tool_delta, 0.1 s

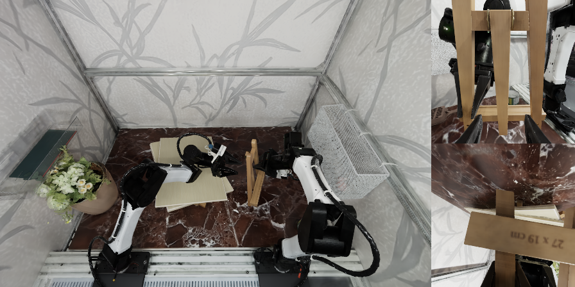R 170 683 451, -63 70 35, -33 18 -93, 18. L 82 645 415, 92 -13 -37, -37 2 -93, 47. Camera 880, 0 77 64, 100 0 0

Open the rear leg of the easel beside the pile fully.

R500500500500500500486 L500499502501500500499
